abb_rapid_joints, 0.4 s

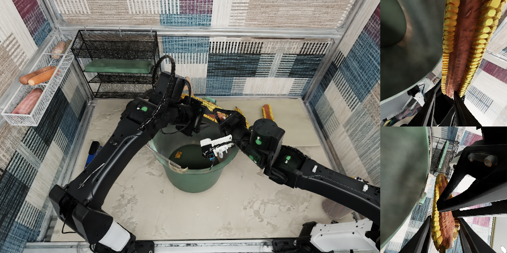R joints 52 72 60 7 18 -105, 313 -8 349, 84 54 -10, -6 27 96, 47. L joints -33 85 99 -51 25 -95, 303 26 352, 36 -74 -57, 59 -29 75, 32. Camera -147 94 885, 62 -2 -79, -2 -100 1
T_ROB_R: MoveAbsJ [51.6,72.2,59.7,7.3,18.2,-104.5], vmax, fine, tool0;
T_ROB_R: g_MoveTo 47.4;
T_ROB_L: MoveAbsJ [-33.0,85.4,98.7,-51.5,24.8,-94.9], vmax, fine, tool0;
T_ROB_L: g_MoveTo 31.8;

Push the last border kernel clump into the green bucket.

T_ROB_R: MoveAbsJ [51.4,72.2,59.9,6.8,17.4,-104.6], vmax, fine, tool0;
T_ROB_R: g_MoveTo 3.5;
T_ROB_L: MoveAbsJ [-32.5,75.7,85.7,-38.4,25.7,-95.9], vmax, fine, tool0;
T_ROB_L: g_MoveTo 25.6;
